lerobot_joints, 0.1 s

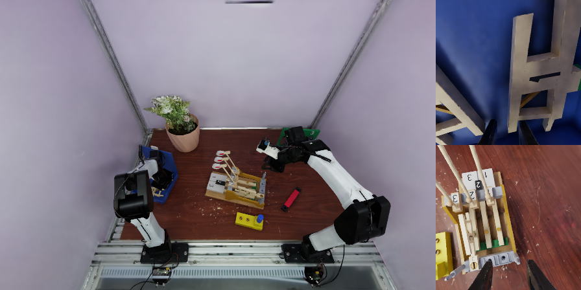R joints 14 87 81 -58 -29 -45, 324 -140 214, 25 57 -78, 91 -42 -1, 34. L joints 11 102 61 -43 3 -51, 318 356 19, 11 -4 -99, 87 -47 11, 20. Camera -123 67 884, 64 1 -77, 0 -100 -1
{"right_j1.pos": 14.4, "right_j2.pos": 87.2, "right_j3.pos": 81.1, "right_j4.pos": -57.9, "right_j5.pos": -29.4, "right_j6.pos": -45.1, "right_grip.pos": 40, "left_j1.pos": 10.6, "left_j2.pos": 102.0, "left_j3.pos": 60.9, "left_j4.pos": -43.0, "left_j5.pos": 3.3, "left_j6.pos": -51.0, "left_grip.pos": 23}

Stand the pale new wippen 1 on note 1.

{"right_j1.pos": 14.4, "right_j2.pos": 87.2, "right_j3.pos": 81.1, "right_j4.pos": -57.9, "right_j5.pos": -29.4, "right_j6.pos": -45.1, "right_grip.pos": 40, "left_j1.pos": 10.6, "left_j2.pos": 102.0, "left_j3.pos": 60.8, "left_j4.pos": -42.4, "left_j5.pos": 3.5, "left_j6.pos": -51.0, "left_grip.pos": 1}
